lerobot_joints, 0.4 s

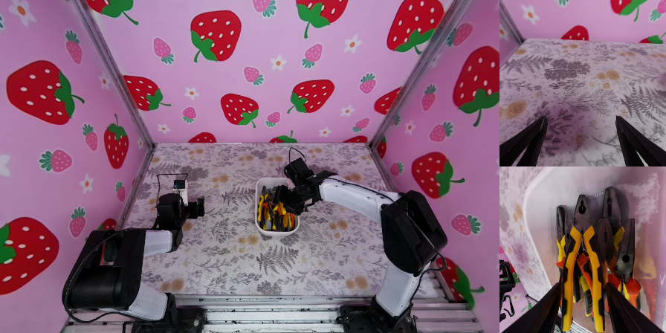R joints 31 109 76 -36 -15 49, 353 -48 76, 19 42 -89, -24 -86 -45, 65. L joints 1 91 24 37 4 0, 388 296 73, 86 -6 -51, -5 -100 5, 93. Camera -49 63 797, 64 0 -77, -1 -100 -1
{"right_j1.pos": 30.8, "right_j2.pos": 109.1, "right_j3.pos": 75.7, "right_j4.pos": -35.6, "right_j5.pos": -15.1, "right_j6.pos": 49.4, "right_grip.pos": 70, "left_j1.pos": 0.7, "left_j2.pos": 90.6, "left_j3.pos": 24.2, "left_j4.pos": 37.4, "left_j5.pos": 4.1, "left_j6.pos": -0.4, "left_grip.pos": 100}

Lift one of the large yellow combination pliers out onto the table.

{"right_j1.pos": 31.3, "right_j2.pos": 110.0, "right_j3.pos": 75.7, "right_j4.pos": -35.6, "right_j5.pos": -14.2, "right_j6.pos": 49.9, "right_grip.pos": 66, "left_j1.pos": 0.7, "left_j2.pos": 90.6, "left_j3.pos": 24.2, "left_j4.pos": 37.4, "left_j5.pos": 4.1, "left_j6.pos": -0.4, "left_grip.pos": 100}
